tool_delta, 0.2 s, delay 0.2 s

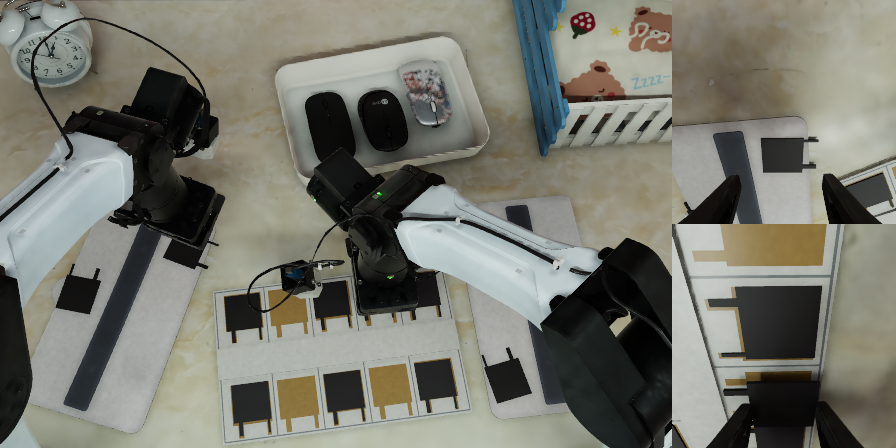R 58 840 271, -1 100 1, -13 -2 99, 44. L -183 806 343, 3 99 11, 93 1 -37, 58. Camera 868, 1 92 39, 100 -1 0

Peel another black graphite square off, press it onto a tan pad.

R500501497499500500493 L499500502500499500500
